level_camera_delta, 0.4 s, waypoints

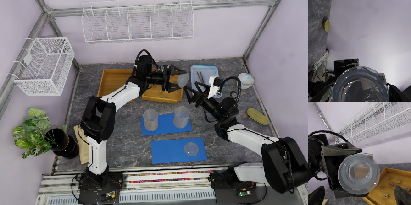R 156 632 481, -63 -13 76, 65 45 61, 91. L 114 633 522, 100 9 -3, 10 -95 31, 71. Camera 888, -2 85 53, 100 2 0

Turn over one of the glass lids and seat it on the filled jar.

R484495518502502500500 L500500499499500501490
